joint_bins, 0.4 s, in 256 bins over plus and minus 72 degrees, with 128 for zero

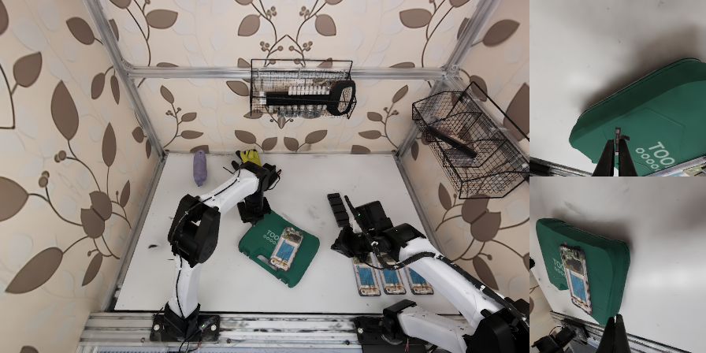R joints 21 64 42 -42 -21 55, 214 -153 122, 24 50 -83, -39 -74 -55, 0. L joints -32 117 98 -76 -1 -51, 318 111 94, -7 5 -100, 32 -94 -7, 3. Camera -135 62 899, 63 1 -77, 1 -100 -1

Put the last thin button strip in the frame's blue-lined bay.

128 128 128 128 128 128 0 105 130 129 129 128 160 0
